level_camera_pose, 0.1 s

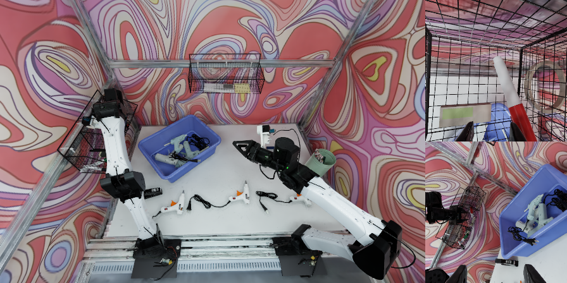R 100 544 422, -79 16 60, 43 84 34, 51. L -430 569 519, -51 80 31, -1 -36 93, 34. Camera 886, 0 77 63, 100 0 0
R525636356421516560543584534051 L393642380449580531499464593034

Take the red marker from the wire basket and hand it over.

R525636356421516560543584534052 L389640386446575538501455589034
